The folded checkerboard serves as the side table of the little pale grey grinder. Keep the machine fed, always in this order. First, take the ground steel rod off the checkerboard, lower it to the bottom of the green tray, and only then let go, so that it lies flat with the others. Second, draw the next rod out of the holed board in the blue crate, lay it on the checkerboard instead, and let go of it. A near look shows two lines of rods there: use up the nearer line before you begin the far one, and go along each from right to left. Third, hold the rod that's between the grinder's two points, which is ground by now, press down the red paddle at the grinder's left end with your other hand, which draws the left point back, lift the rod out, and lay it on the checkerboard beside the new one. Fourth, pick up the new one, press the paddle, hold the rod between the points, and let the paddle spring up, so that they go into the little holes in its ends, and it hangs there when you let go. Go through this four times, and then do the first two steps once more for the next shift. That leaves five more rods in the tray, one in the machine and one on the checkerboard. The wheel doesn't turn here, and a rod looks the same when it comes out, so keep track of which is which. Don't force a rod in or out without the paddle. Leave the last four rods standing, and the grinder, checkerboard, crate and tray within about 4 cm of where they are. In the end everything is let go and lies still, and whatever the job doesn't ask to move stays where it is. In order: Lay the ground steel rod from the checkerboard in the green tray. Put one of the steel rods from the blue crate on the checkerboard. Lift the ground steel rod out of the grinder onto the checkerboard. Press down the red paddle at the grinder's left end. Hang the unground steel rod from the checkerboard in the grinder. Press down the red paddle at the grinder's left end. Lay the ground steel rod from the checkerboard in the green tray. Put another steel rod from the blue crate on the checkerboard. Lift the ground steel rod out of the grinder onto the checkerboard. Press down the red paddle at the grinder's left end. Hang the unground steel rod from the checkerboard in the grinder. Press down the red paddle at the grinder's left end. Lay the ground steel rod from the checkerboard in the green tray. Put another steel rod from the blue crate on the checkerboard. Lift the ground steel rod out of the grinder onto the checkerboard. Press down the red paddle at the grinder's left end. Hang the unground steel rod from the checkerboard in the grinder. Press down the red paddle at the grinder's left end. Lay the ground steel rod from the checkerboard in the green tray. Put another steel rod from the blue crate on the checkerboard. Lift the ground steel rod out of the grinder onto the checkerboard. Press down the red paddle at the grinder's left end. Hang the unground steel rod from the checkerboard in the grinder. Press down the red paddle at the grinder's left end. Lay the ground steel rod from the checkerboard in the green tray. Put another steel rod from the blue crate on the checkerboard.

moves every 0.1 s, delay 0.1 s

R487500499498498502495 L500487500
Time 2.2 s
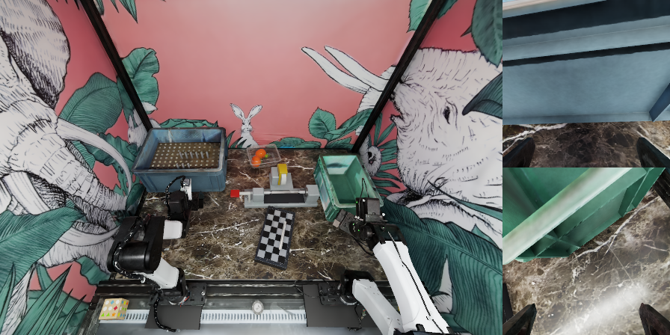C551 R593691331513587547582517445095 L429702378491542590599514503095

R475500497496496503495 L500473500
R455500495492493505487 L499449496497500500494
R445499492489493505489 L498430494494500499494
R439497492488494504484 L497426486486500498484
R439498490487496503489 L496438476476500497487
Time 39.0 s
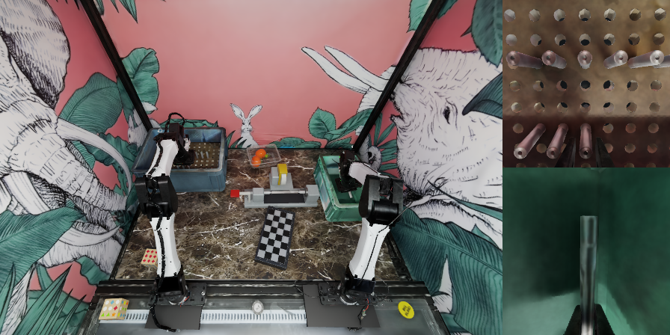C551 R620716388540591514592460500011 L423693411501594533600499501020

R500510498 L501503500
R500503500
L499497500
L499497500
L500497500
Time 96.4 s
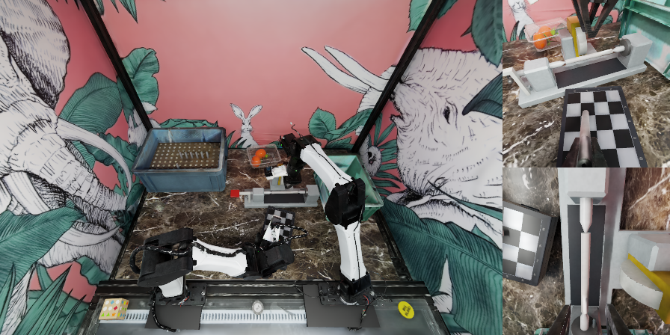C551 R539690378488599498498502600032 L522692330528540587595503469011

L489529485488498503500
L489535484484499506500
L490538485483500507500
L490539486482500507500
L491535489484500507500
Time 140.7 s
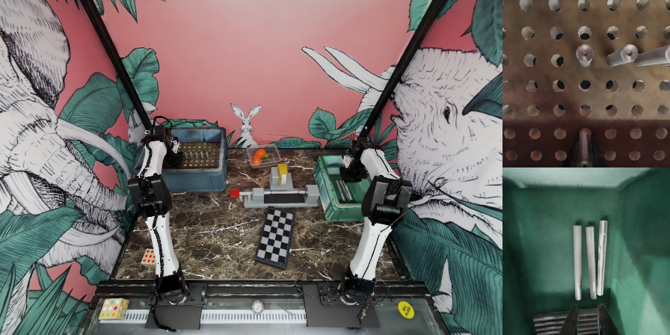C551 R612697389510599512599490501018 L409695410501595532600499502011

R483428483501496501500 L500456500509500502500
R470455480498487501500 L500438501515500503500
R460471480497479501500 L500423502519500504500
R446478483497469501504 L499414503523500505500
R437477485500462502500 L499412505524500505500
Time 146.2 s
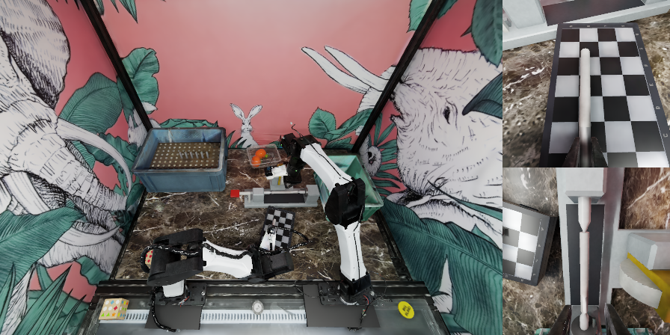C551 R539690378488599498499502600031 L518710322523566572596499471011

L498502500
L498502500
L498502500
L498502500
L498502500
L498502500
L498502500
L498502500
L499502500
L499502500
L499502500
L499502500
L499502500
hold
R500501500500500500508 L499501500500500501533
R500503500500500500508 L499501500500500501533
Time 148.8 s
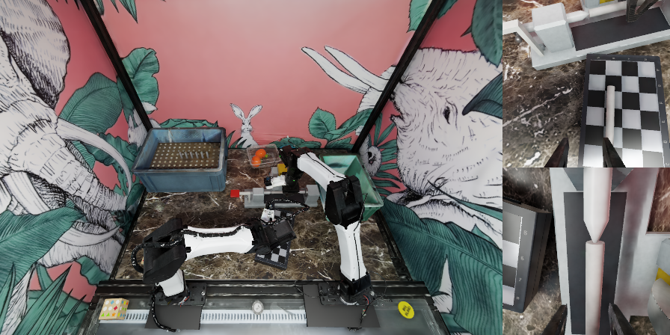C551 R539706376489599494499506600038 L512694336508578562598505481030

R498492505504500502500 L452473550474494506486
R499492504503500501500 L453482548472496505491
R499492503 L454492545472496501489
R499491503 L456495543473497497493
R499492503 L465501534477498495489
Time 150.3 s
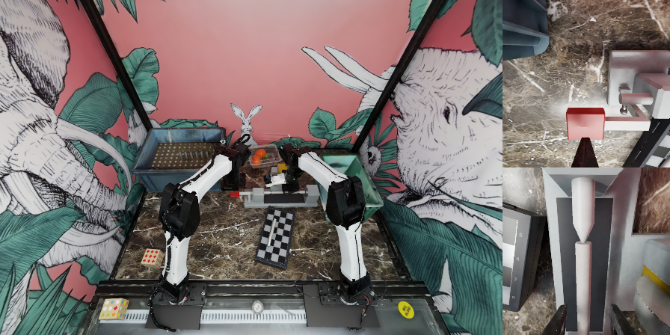C551 R539703378488599498499502600038 L482692372500599511600499502000

L501495503503501500500
L500496503
L500496502
L500496501
L500495501
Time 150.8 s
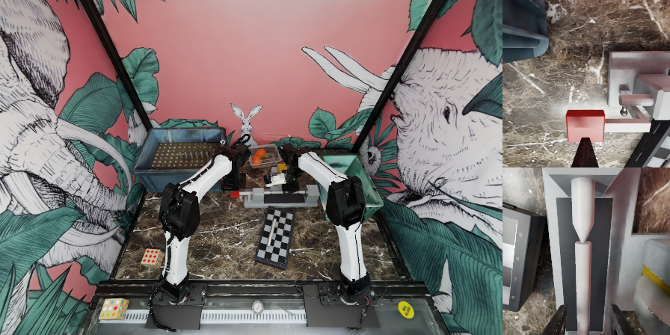C551 R539703378488599498499502600038 L482692372500599512600500501000

L501494501
L500494500
L501495500
L500496500
hold
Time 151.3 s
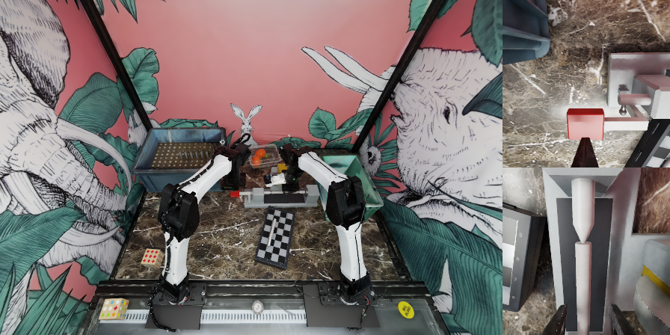C551 R539703378488599498499502600038 L482691372500599513600499501000

hold
hold
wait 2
R500501499499500500462
R500501498500500500462
R501501498499500500483 L500504500
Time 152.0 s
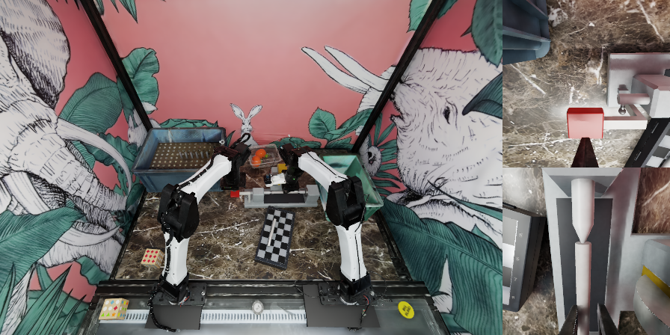C551 R539703378488599498499502600014 L482691372501599514600499501000

R500501501501500500490 L500507500
R500501501501500500490 L500512500
R500501501501500500490 L499516500
L496520501
L493523502
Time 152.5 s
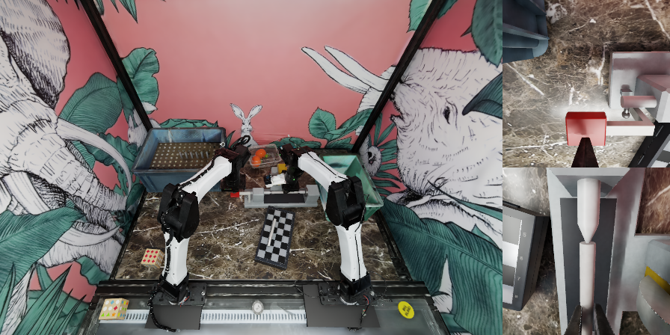C551 R539703377488599497499503600011 L481694372500599513600500501000

L492523502
L492523503
L493526503
L493531503
R502500499 L493534503
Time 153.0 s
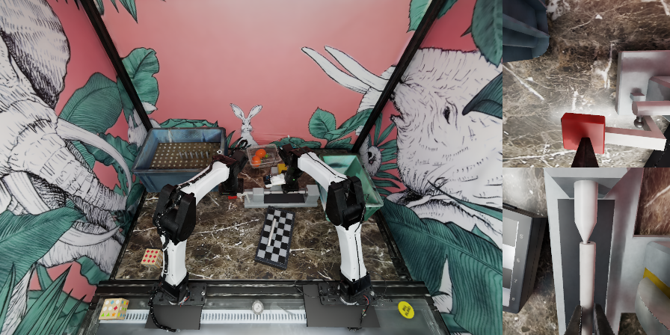C551 R538704378488599498498502600011 L479699371501599516600499500000

R503498498 L495536503
R501498498 L497536503
R499497498 L499535503
R497497498 L502530503
R496497498 L503527503
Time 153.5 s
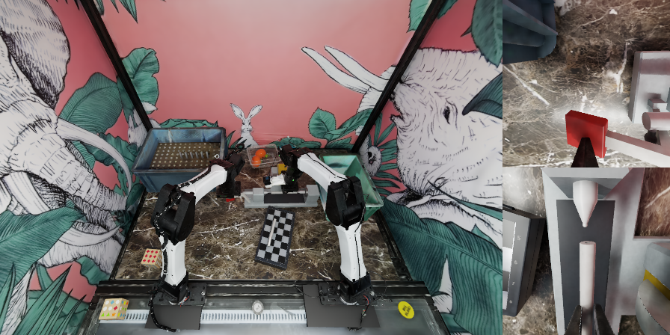C551 R538704378488599498498501600011 L476703371499599516600501501000

R496497498 L504527503497500499500
R496497498 L504527503497500499500
R496497499 L504527503497500499500
R497497499 L504527503497500499500
R497496500 L504527503497500498500
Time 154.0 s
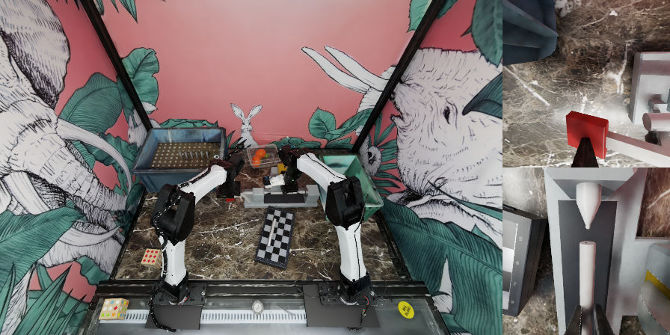C551 R538704377489599498498502600011 L476703371499599516600501500000

R497497501 L504527502497500498500
R498498501 L504527502497500498500
L504527502497499499500
R499502499 L504527502497500499500
R499502499 L504527502497500499500
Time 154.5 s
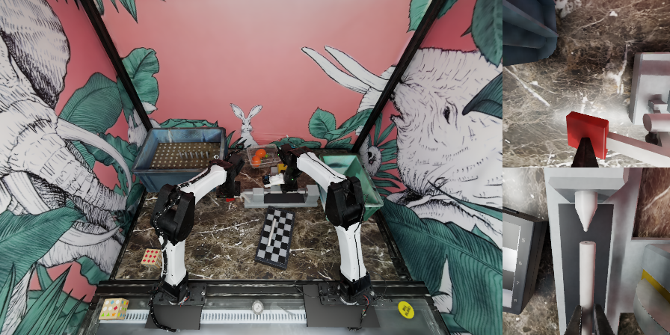C551 R537703378488599499499501600011 L475703371499599517600501500000

R499502500 L504527502497499498500
R499502500 L504527502496500498500
R499502500 L504527502496500498500
L504527502496500498500
L505527502496499498500
L505527501496500498500
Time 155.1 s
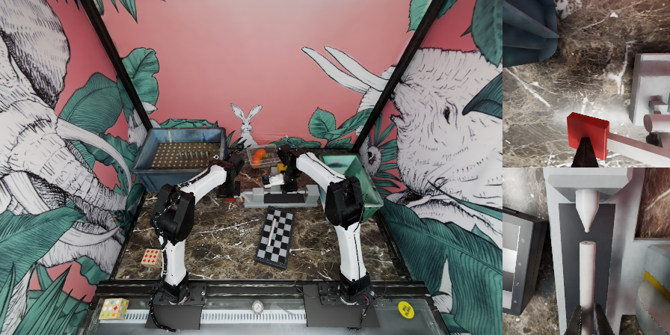C551 R537704377489599498499502600011 L475703371499599517600501500000

R499492500 L505527501496500498500
R499484500 L505527501496499498500
R500474500 L505527501496499498500
R500469498 L504527501496499498500
R502473493497504500490 L505527501496500498500
R503480488496508499490 L505527501496500498500
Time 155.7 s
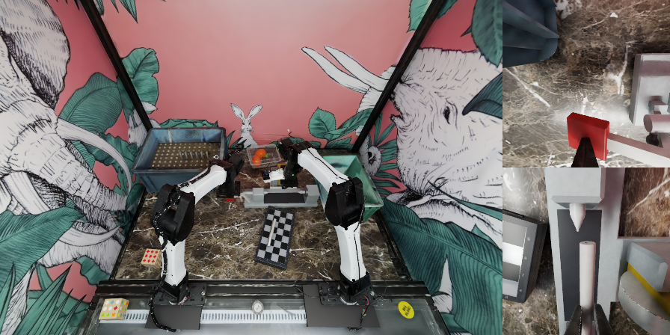C551 R536695380487599501499499600011 L475703371499599517600501500000

R503490478494517497490 L505520501496499498500
R502494472494525496490 L505513501496499498500
R501494465496533495490 L508501501496499498500
R502488463499539495490 L511490501496500498500
R502485466503543495490 L514484500496500499500
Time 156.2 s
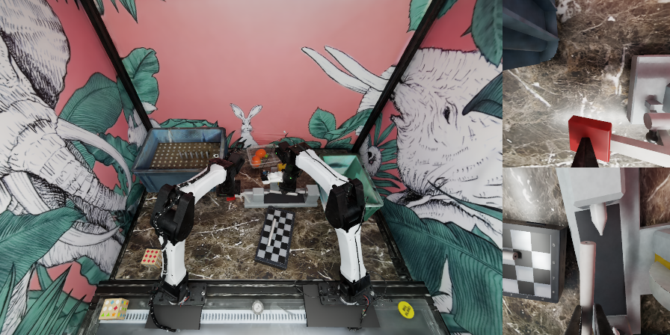C551 R535695369491599493522509597011 L476701372500598518600500500000

R501486470505546495490 L515484496494499500500
R501492472506547495490 L512490493493498502500
R501497472506547495490 L508493492492498502500
R501499472507548496490 L503499492493498502500
R500498473508548497490 L500504494494498502500
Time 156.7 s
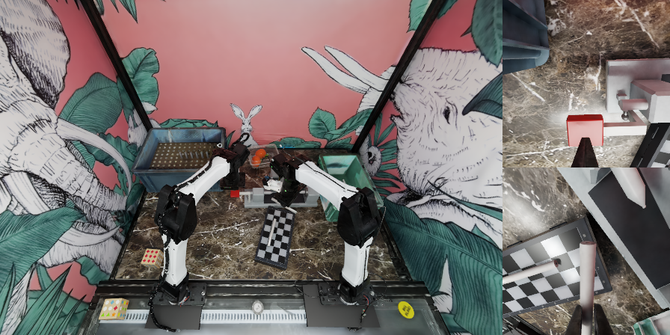C551 R533694353496600495567506574011 L482690374502598519600498499000

R500498474509548498490 L500510494494498502500
R500498475510548498490 L501510496495498501500
R500499475510549499490 L502510498496498501500
R500500475511549499490 L502509499497498500500
R501504477512548500490 L502508500
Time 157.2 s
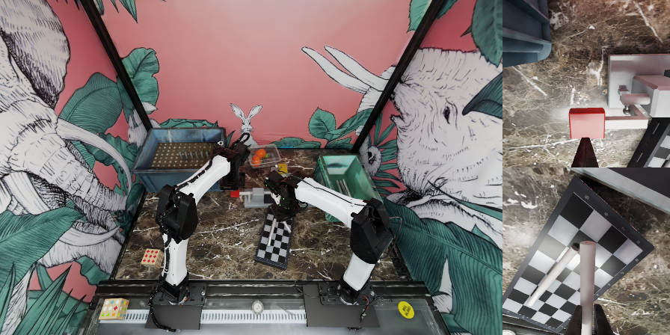C551 R531697338500600500595500530011 L481691372501599515600499500000

R501507479512548500490 L502504500
R502514487512542501490
R502519494511536501490
R503521503510525501490
R503520508510517501490
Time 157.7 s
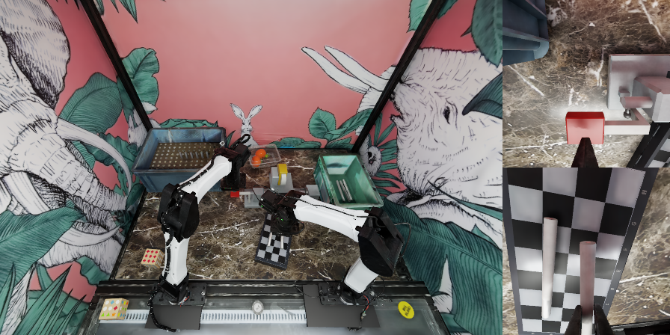C551 R530704327503600504599498484011 L482692372501599514600499502000

R502517511509510501490
R503516511508505500490
R503512510507503499490
R504511509507502498490
R505507508506501498490
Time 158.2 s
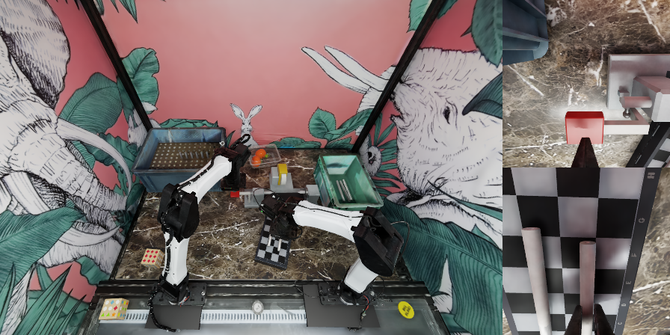C551 R529709328501600507596501473011 L482692372501599514600499502000

R506506507505501497490
R507505505504501497514
R508504505504501497512
R508498504504501497510
R508491504503500497500
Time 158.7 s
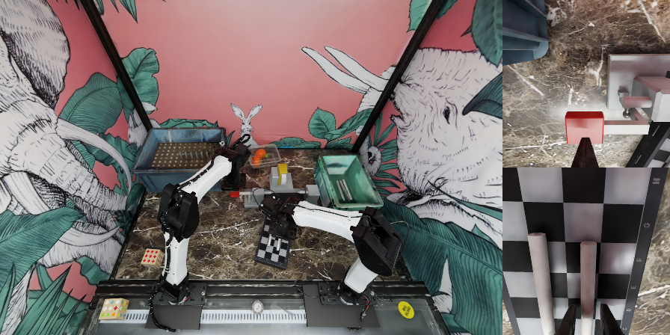C551 R528710329500600509596502473022 L482692372501599514600499502000

R508481504503500497500
R507472504503500497500
R501467506504501498500
R497467507504501499500
R490473507504501498509
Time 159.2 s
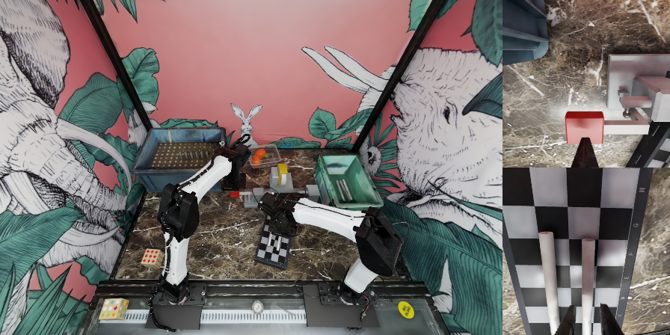C551 R528704330502600509596501473022 L482692372501599514600499502000

R484479508503502498509
R483489508503502496509
R486497507502502496505
R495500505502502495500
R501498504502502496500
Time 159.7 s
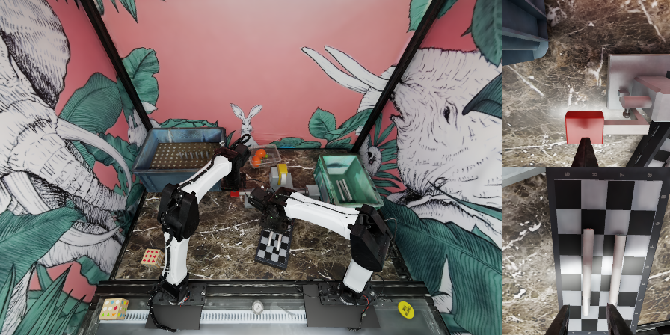C551 R519699332501599511596502472034 L482692372501599514600499502000

R504497505503502497500
R505497504503501497500
R505497504503501498500
R505497504503501498500
R504497504502500498500
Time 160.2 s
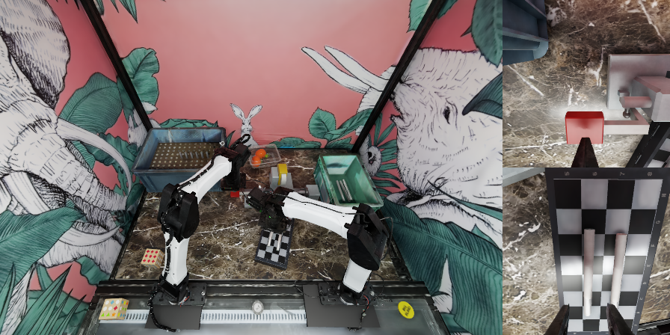C551 R519699332502599511596501471034 L482692372501599514600499502000

R503497503
R501497502
R500499502
hold
hold
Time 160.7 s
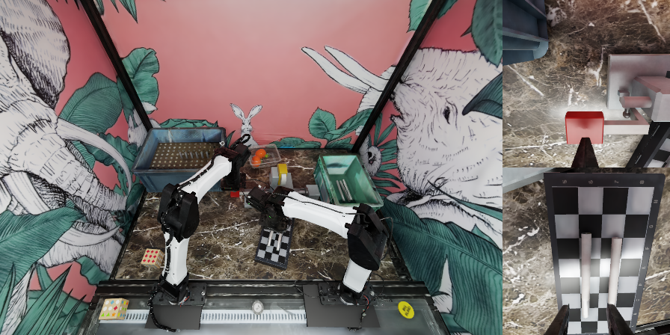C551 R520698333504599512596500471034 L482692372501599514600499502000

hold
R499505501
R498510501
R497518502
R497526502
R498530501
R498530501
R498524501
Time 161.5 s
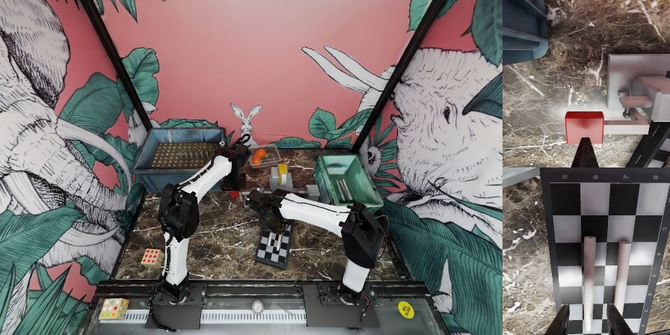C551 R519704333504599512596499471034 L482692372501599514600499502000

R499521501
R500518500
R500517499
R501515499
R501514498
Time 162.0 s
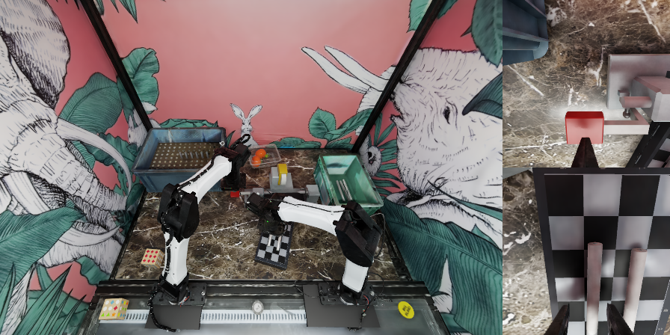C551 R519709334504599513596500471034 L482692372501599514600499502000

R502511498
R502510498
R503509498
R503509497
R503509497
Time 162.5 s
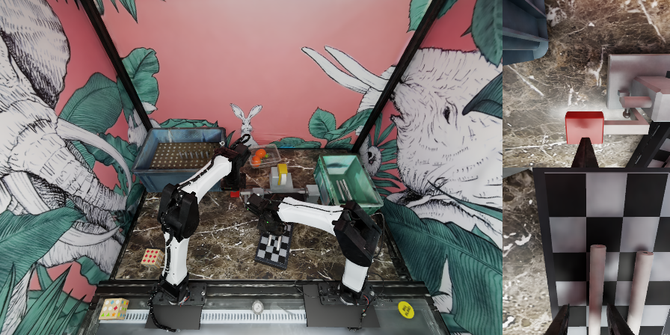C551 R518710334503599513596501471034 L482692372501599514600499502000

R503508497
R502507498
R501504499
R500502499
R500502499
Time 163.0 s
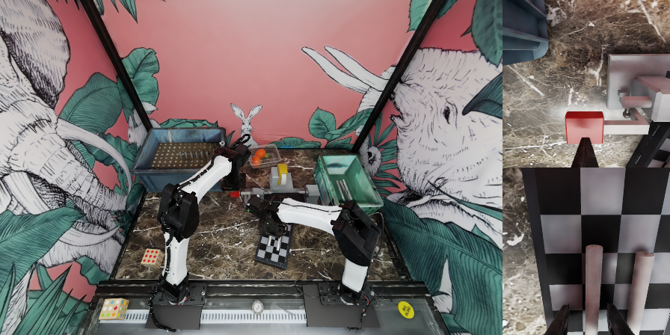C551 R519711333504599513596500471034 L482692372501599514600499502000

R500502499500500500466
R500502499500500500466
R501502499500500500485
R502502498499500499490
R502502498499500499490
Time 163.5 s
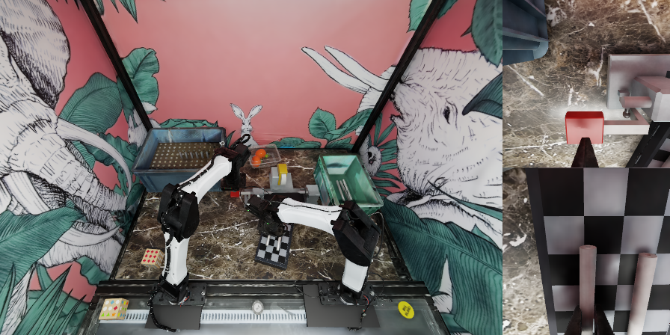C551 R519711334503599513596501471011 L482692372501599514600499502000

R502502498499500499490
R502502498
R502502498
R502502498
R502502498
R502502498
R502502498
R502502498
R502502498
R502498498
R502493498
R502483498
R502474498
R500464501500497500490
R499458503500495502490
R502460508499486501490
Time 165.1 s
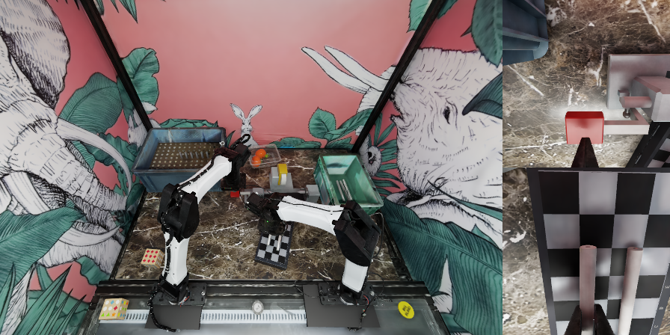C551 R519708333506599511596498472011 L482692372501599514600499502000

R506461512498479501490
R509464519496470501490
R511468523495463501490
R511471526495458502490
R511476526495455502490
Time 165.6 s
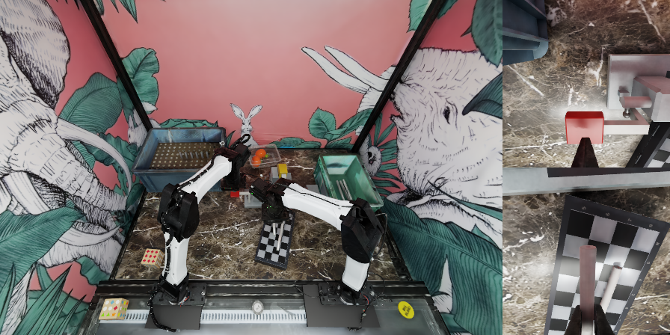C551 R522698341504599509600496499011 L482692372501599514600499502000

R511481526494453501490
R510484527494452502490
R509485528495451503490 L499505500
R508485528496451504490 L498510500
R508486528497451505490 L495519499
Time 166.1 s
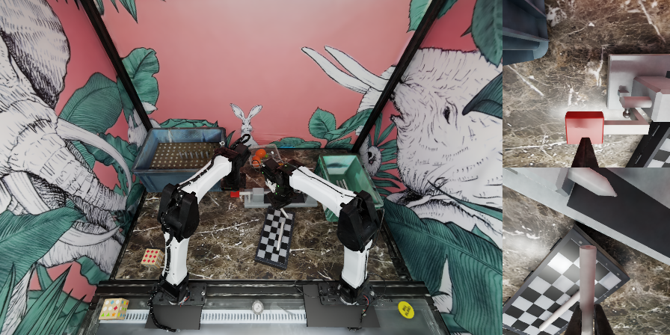C551 R529693354501600504587497549011 L482692373501599514600499502000

R506487528498451506490 L492526499
R506489529498452506490 L490527499
R506491529499452507490 L491524502
R505493529500452508490 L492529502
R504495528500452508490 L493533501
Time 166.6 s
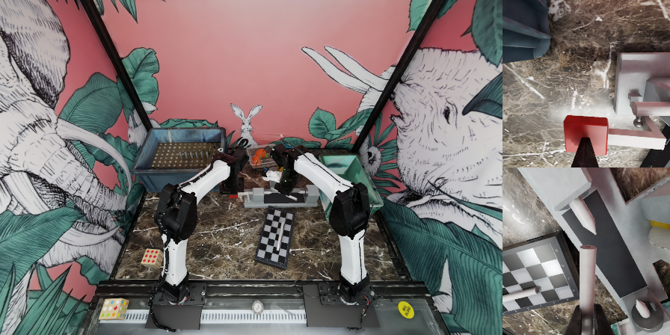C551 R535692369497600501550501587011 L479698371500599515600500502000

R501500524501456508490 L496534501
R499506519501460508490 L498534502
R497512509500470507490 L501531502
R494514506501479507490 L502530502499501497500
R491511504501488507490 L505526502499502497500
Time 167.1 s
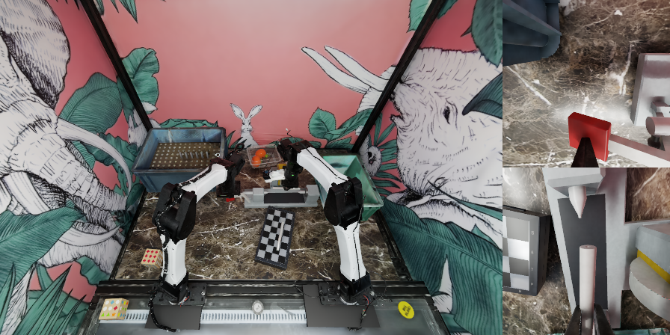C551 R539696377494600498507503600011 L475704371498599515600502502000

R491509501501493507490 L505526501499502497500
R491502502501496506490 L506526501498502498500
R492498502501498506490 L506526501498501498500
R492494502501499506490 L505526501498501498500
R493494501500499506490 L505526502498501498500
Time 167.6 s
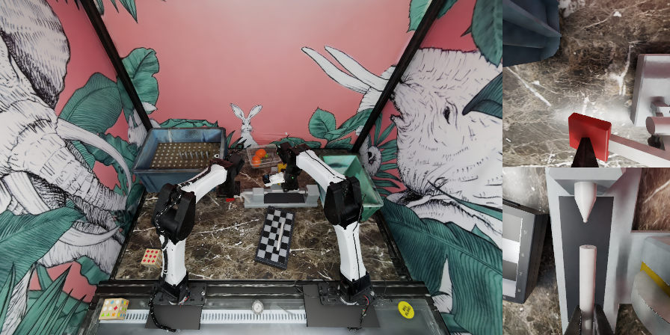C551 R539701378493600498499502600011 L475704372498599516600502502000

R493494499500500505490 L504526502498501498500
R494494499499500505490 L505526502498501498500
R495494499500500504490 L505526501498501498500
R496494500500500503490 L505526502498501498500
R498495500 L504526502498501498500
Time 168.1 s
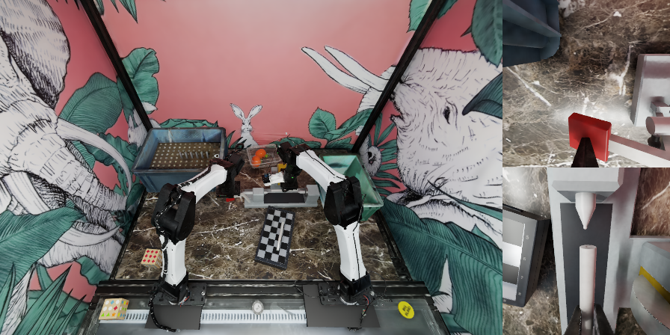C551 R537701378490599497498503600011 L475704372498599516600502502000

R499495501 L504526502498501498500
R500495501 L505526501498501498500
R500495501 L505526501498501498500
R500496501 L505526501498501498500
R500496500 L504526502498501498500
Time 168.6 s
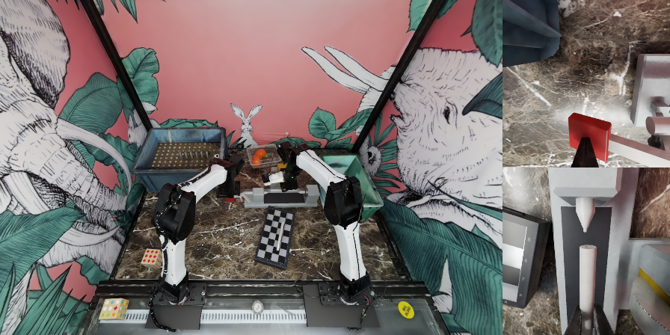C551 R537700378488599497498503600011 L475704372498599516600502502000

R501497500 L504526501498501498500
R501498500 L504526502498501498500
R501498500 L505526501498501498500
R500498500 L505526501498501498500
L505526501498501498500
R500498500 L504526502498501498500
L504526502498501498500
L505526502498501498500
L505526501498501498500
L505526501498501498500
L505526501498501498500
L505526501498501498500
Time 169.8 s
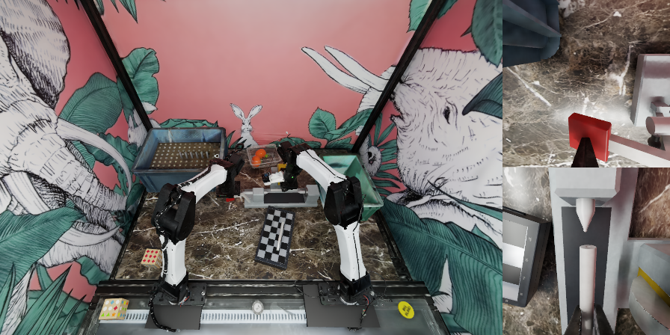C551 R537700378488599497498503600011 L475704372498599516600502502000

L504526502498501498500
L504526502498501498500
L504526502498501498500
L505526501498501498500
R501504500 L505526501498501498500
R501506500 L505526501498501498500
R501510500 L504526502498501498500
R501513500500499500490 L504526502498501498500
R501514500 L505526501498501498500
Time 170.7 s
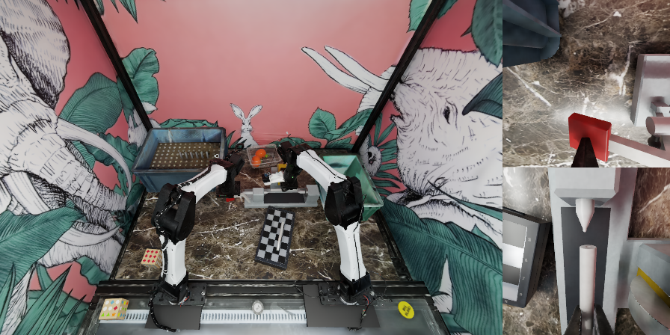C551 R537700378488599498498502600011 L475704372498599516600502502000

R500512501 L505526501498501498500
R500508502 L505526501498501498500
R500505502 L504526502498501498500
R501505501 L504526501498501498500
R501505500 L505526501498501498500
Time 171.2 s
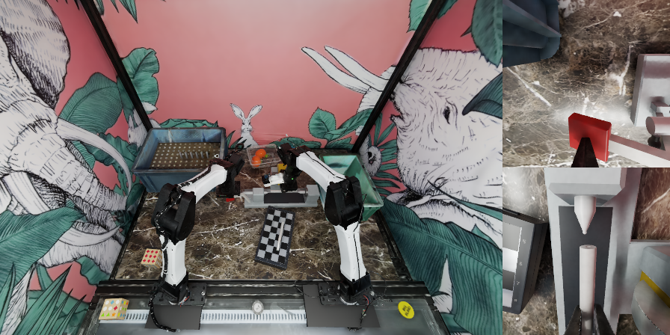C551 R537703378488599498498502600011 L475704372498599516600502502000

R501505500 L505526501498501498500
R501504499 L505526501498501498500
R501503500 L504526502498501498500
R501502500 L504526502498501498500
L504526502498501498500
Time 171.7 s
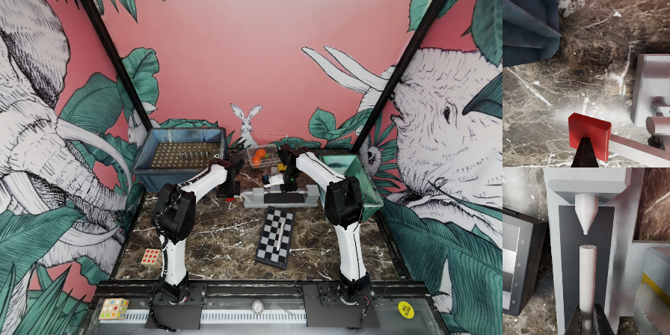C551 R537704378488599498497502600011 L475704372498599516600502502000

L505526501498501498500
L505526501498501498500
L505526501498501498500
R500502499 L504526502498501498500
R500502499 L504526502498500498500
L505526501498501498500
L505526501498501498500
L505526501498501498500
L504526502498500498500
L504526502498500498500
L504526502498501498500
L505526501498501498500
L505526501498501498500
L505520501498501498500
L505514502498500498500
L506505502498501498500
